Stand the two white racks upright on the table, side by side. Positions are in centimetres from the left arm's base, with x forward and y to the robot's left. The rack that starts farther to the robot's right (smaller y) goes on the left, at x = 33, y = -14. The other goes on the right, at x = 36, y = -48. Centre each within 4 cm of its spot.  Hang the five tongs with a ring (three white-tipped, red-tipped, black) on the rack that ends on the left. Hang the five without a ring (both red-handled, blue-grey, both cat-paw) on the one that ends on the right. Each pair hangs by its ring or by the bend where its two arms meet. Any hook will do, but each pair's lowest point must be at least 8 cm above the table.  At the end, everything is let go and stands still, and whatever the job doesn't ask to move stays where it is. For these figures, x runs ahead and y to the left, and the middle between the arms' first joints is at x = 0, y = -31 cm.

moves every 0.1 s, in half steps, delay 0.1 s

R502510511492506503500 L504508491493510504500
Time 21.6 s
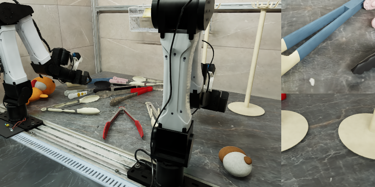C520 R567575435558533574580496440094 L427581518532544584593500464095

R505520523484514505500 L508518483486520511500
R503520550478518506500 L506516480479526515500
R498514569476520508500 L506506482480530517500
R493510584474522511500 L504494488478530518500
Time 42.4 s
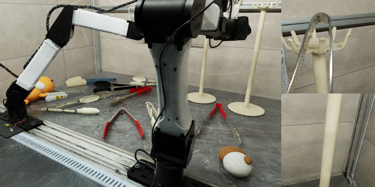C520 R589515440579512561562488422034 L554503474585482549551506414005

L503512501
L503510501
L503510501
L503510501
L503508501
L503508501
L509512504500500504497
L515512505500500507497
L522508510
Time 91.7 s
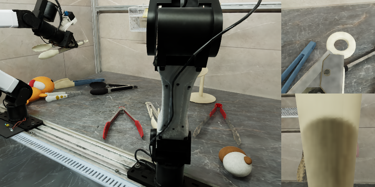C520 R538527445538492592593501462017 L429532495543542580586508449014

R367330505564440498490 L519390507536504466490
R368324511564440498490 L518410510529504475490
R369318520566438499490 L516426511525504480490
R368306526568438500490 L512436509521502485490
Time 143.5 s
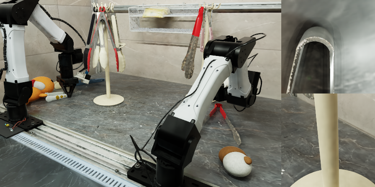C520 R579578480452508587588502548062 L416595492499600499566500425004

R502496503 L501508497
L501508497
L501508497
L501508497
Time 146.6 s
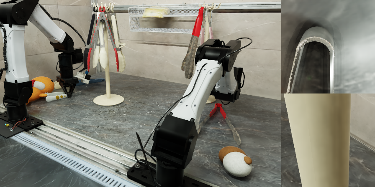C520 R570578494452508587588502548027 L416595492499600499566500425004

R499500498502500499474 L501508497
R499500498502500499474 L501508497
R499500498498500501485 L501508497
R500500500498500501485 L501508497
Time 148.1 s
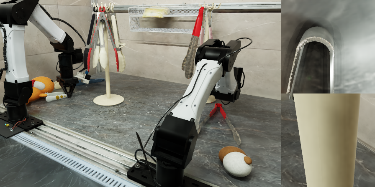C520 R570578494452508587587500549017 L416595492499600499566500425004

L501508497
L501508497
L501508497
L501508497
L501508497
R501462502510500494490 L501508497
R503424505524498485490 L501508497
R500388504535496476490 L501508497
R500352504547496469490 L501508497
R498330504553494465490 L501508497
R497308502559494459490 L501508497
R494288499561494458490 L501508497
R492268495563492457490 L501508497
R490244492563494457490 L501508497
R487224487564496456490 L501508497
R482196478569502452490 L501508497
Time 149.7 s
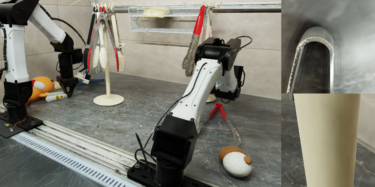C520 R570574494452508587587503548017 L416595492499600499566500425004

R477184467574510452490 L501508497
R466190453575522454490 L501508497
R458200444577532457490 L501508497
R453220435579540460490 L501508497
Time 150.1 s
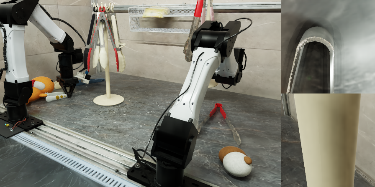C520 R568555490461506592592498539017 L416595492499600499566500425004

R454230434585546462490 L501508497
R460236431587550465490 L501508497
R466234427590554467490 L501508497
R471230424594554470490 L501508497
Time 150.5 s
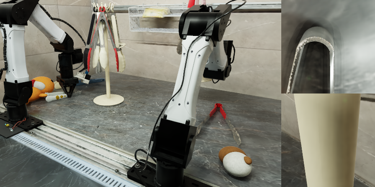C520 R561550484482506598598498518017 L416595492499600499566500425004

R476222419598554472490 L501508497
R479218417601554473490 L501508497
R481216413603554476490 L501508497
R485218411602552479490 L501508497
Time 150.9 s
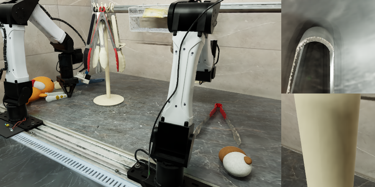C520 R556549478505506600600500495017 L416595492499600499566500425004

R490222408604552482490 L501508497
R493230405602552486490 L501508497
R496236406601554489490 L501508497
R496244406599552493490 L501508497
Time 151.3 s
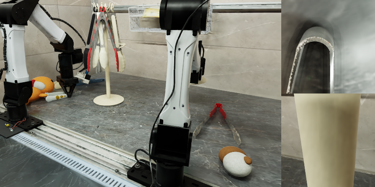C520 R553549472528507596596501472017 L416595492499600499566500425004

R498252409599552497490 L501508497
R501264410599552500490 L501508497
R504276411596552504490 L501508497
R504292411593552506490 L501508497
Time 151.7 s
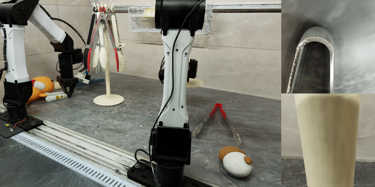C520 R550551466547508588588501453017 L416595492499600499566500425004

R505304412590552508490 L501508497
R502316416589552511490 L501508497
R502332419586552513490 L501508497
R499350423584550514490 L501508497
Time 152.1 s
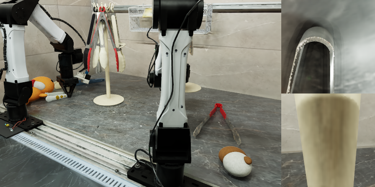C520 R546554459564510576577499436017 L416595492499600499566500425004

R498368428580548516490 L501508497
R497396443580542516490 L501508497
R498424454578536515490 L501508497
R500446469574526513490 L501508497
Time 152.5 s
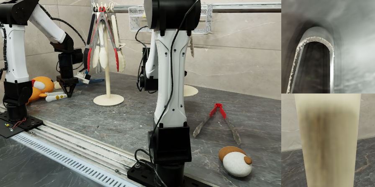C520 R543556453576507565565502424017 L416595492499600499566500425004

R503456479568518512490 L501508497
R507448484567512510490 L501508497
R506438491568510512490 L501508497
R505436492566508511490 L501508497
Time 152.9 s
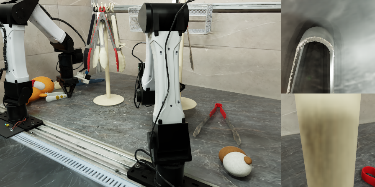C520 R543570451578509562562498422017 L416595492499600499566500425004

R504440495557508509490 L501508497
R504442495554508507490 L501508497
R504442495551510506490 L501508497
R505426497554508507490 L501508497
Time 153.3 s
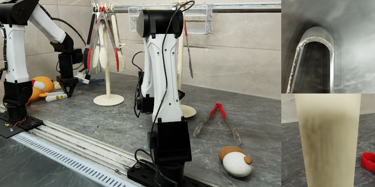C520 R543577451579511561562495421017 L416595492499600499566500425004

R505414497556508507490 L501508497
R503416498554508507490 L501508497
R503418498551506506490 L501508497
R503420498551506506490 L501508497
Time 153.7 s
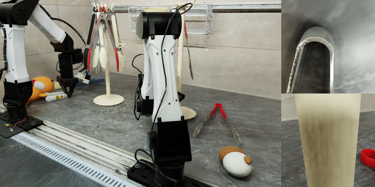C520 R543577450579510561561496421017 L416595492499600499566500425004

R503424498548506505490 L501508497
R502430496545506505490 L501508497
R502436496543504504490 L501508497
R503454493530504503490 L501508497
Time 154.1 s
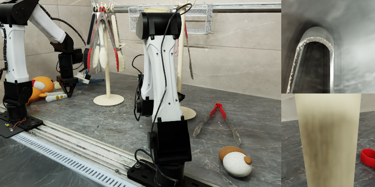C520 R543577450579510561561497421017 L416595492499600499566500425004

R502472492520502502490 L501508497
R502486492511502498490 L501508497
R501502490501500497490 L501508497
R501500490 L501508497
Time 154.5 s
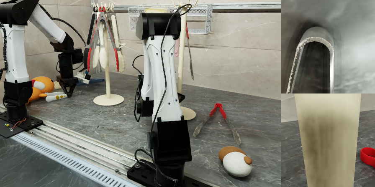C520 R543578450579509561561499421017 L416595492499600499566500425004

R501500490 L501508497
R499498491 L501508497
R500498493 L501508497
R500498493 L501508497
R500498493 L501508497
R500498493 L501508497
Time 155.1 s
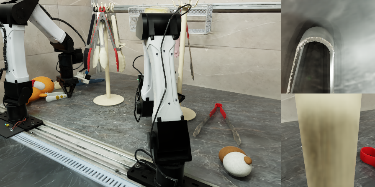C520 R543578450579509561561500421017 L416595492499600499566500425004

R501498494 L501508497
R501498497 L501508497
L501508497
L501508497
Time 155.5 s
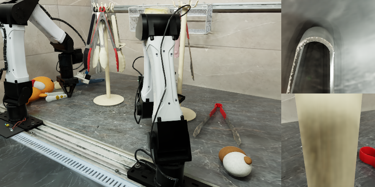C520 R543578449579509561561500421017 L416595492499600499566500425004

L501508497
L501508497
L501508497
L501508497
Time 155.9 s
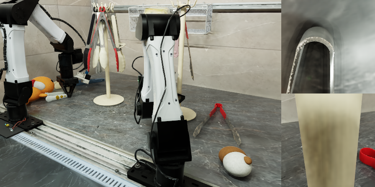C520 R543578449579508561562498421017 L416595492499600499566500425004

L501508497
L501508497
R502500499500502500537 L506502501
R502500499500502500537 L513498506
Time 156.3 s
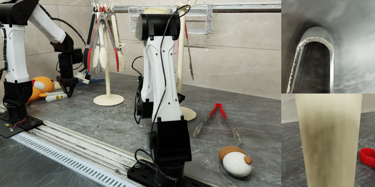C520 R543578449579508561561496421038 L416595492499600499566500425004

R502500499503500501528 L523492514
R498500501505498504500 L533486522
R498498504508498505500 L524466516497496499498
R498498504508498505500 L511446503493492500498
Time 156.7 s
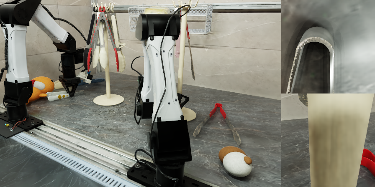C520 R543578448580508560560494421052 L419594494498600499566500424004

R484500489506502506500 L501414490492486498498
R471502473505506504500 L498394482491480496498
R447502453499504503500 L494366468491470485498
R436498438496504500500 L488346458490460473498
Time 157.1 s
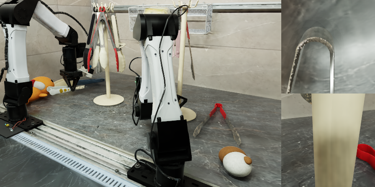C520 R538580446579509560561495421052 L421583494500600496571497430004

R441486435489498497500 L484348444489450455498
R455478439483496496500 L486358431486446443498
R489480441469490496500 L498374421487448433498
R514486442457486496500 L512380420490450426498
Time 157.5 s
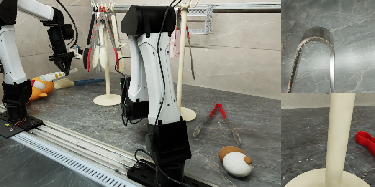C520 R529576437576513564566489425052 L416562488525597498585477452004

R540502440447484498500 L529380414496458425498
R551520442440480502500 L541380406499462426498
R573534448435482509500 L558380400506484445498
R583538451433482518500 L566382398513500464498
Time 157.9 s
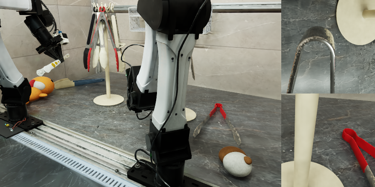C520 R540573427571530563570476432052 L421544474556583510580450467004

R590532467436484530507 L570386405520518483498
R588526483440482540507 L566384417527524495498
R582516511444480551506 L561384432531526497498
R573512527447476559500 L557390444534522498498
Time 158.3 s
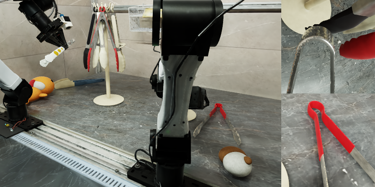C520 R558574423567553552572473436060 L433529459561579507569451447004

R559514539452472563505 L567390449530522491498
R547520542455470563500 L581386452528524485498
R527516540463470558505 L608390461525524480498
R520508540469472552500 L628394468525524473498
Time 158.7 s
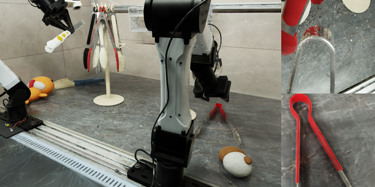C520 R573574432545579541581482445066 L446514447565576502553457427004

R509502537475474544500 L646400478529520468498
R505496535478476537500 L654402487535520462498
R500498531481476533505 L659400495542516458498
R499500529483478529505 L658396501549512453498
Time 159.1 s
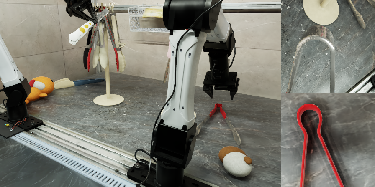C520 R578574440527590536589491454070 L471507441569572498537462415004

R498506527485480526500 L652396502552510451498
R498512527488482522500 L644400505552508451498
R498520523491486515500 L632406508548504452498
R501524521495488510500 L625410507543502455498
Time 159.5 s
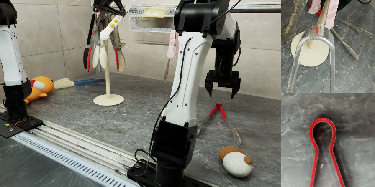C520 R579578447515594531592497462072 L496501438579561506524478405004

R497522507498492508500 L613420508535500457498
R497518502499494506500 L604426508528498462498
R498504501500496504500 L589438511521498466498
L578442513515498467498
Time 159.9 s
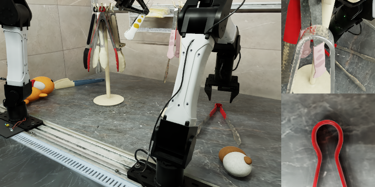C520 R579581447514595530593498463072 L511501437583554511522486403004

L563446515513498471498
L555446513509498473498
L542444514508498474498
L532446513507498477498
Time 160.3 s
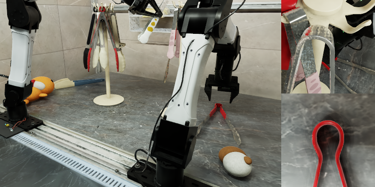C520 R579581447512595530593499464072 L520503438585551511521487403004

L519444512508498479498
L514442510508498479498
R500496500 L509444511506498480498
R499496503 L509446511507498481498
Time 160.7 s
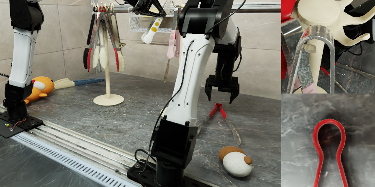C520 R579582447511595530594500465072 L521503438586550511521487403004

R501496502 L509448511507498481498
L506448510507498481498
L505452509506498482498
L503464508504498488498
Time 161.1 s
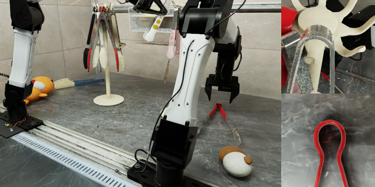C520 R579581447511595530594500465072 L523500438588546513520488403004

L499474506502500492498
L496484505
L495496503
L496500500
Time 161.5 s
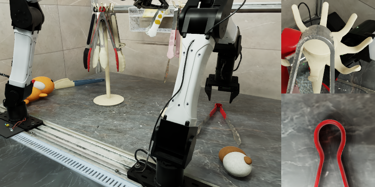C520 R579581447511595530594500465072 L523496439589542514520489403004

L496500498
L496500498
L496500498
L496500498
L494500499
L494500499
L494500499
L494500499
R501512502 L498502501
R504524502502496499500 L501504502499500498498
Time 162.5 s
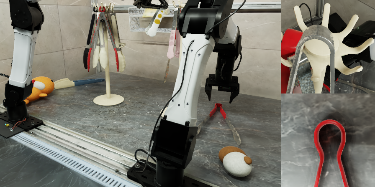C520 R579581447511595530594500465072 L523496439590542514520488403004

R504538502 L502514503
R501550502 L504520502
R499556498 L507516500
R499556498 L509512499
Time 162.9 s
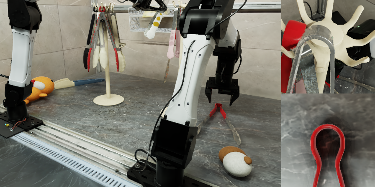C520 R580586448512595530594500466072 L522499440589544514521489403004

R500548500 L511506498
R497544499 L509504499
R497538499 L511502498
R496536498 L511506498
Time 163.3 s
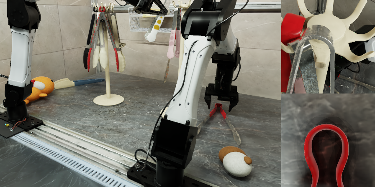C520 R580592448512595530594499466072 L523501440589543514521489403004

R495532496 L512508500501500497498
R495528496 L512508500
R494522494 L510508501
R494518494 L510514501500500500498
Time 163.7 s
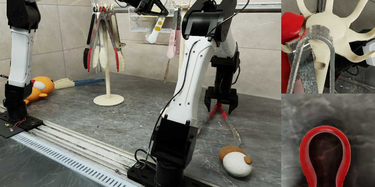C520 R580594448512594531594499466072 L524502440589543514521488403004

R493518493 L507512500
R492518491 L507506500
R492518491 L507506500
R493514493 L507506500
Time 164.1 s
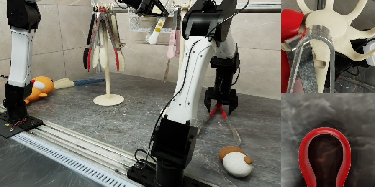C520 R580594448512594532594499466072 L524503440589543514521488403004

R493508493497498502465 L507506500
R494504490497498502465 L507506500
R494504490495500503460 L506506499
R494504490495500503463 L506506499
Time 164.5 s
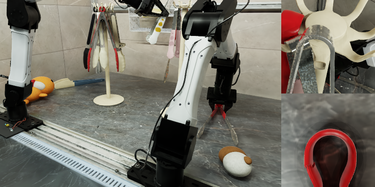C520 R580594449512594533594500467028 L524502440589543514521488403004

R495504489495500503473 L504506500
R495504489495500503482 L504506500
R494504490495500503482 L504506500
R495504489495500503482 L504506500
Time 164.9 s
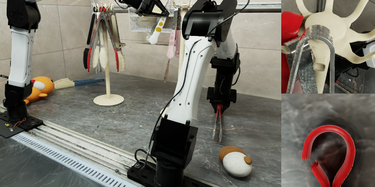C520 R580594449512594533594500467020 L524502440590542514520488403004

R494504490 L503508501
R494504490 L503508501
R496504490 L503508501
R496502493 L503506501
R496502493 L502506499
R496502493 L502506499
R499502494 L503506501
R497502495 L503506501
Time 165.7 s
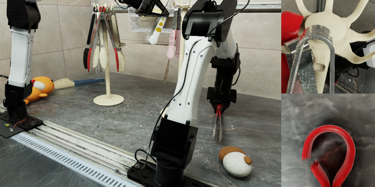C520 R580594448511594532594500467020 L524503440590542514521488403004

R498502497 L502504499
R498502497
R498502497
R500502496
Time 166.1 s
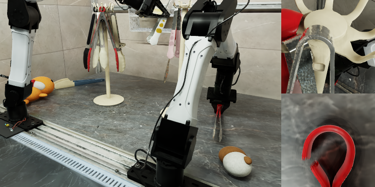C520 R580594448511594532594500467020 L525503440589543514521488403004

R499502498
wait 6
R496484493497500502490 L500500500
R492466486493500504490 L503500501
R491434489495500503490 L504504500
R495404496499500503490 L507508500501500497498
R499360506512496500490 L512506500
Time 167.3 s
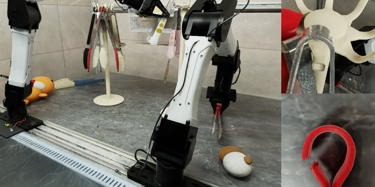C520 R576593443504598522594503466020 L525503440589543514521488403004

R504322518527494495490 L515504498500500493498
R502286518549490491490 L516502499502500485498
R494270509566486492490 L519506500502500477498
R475276487576482490490 L510520501503500479498
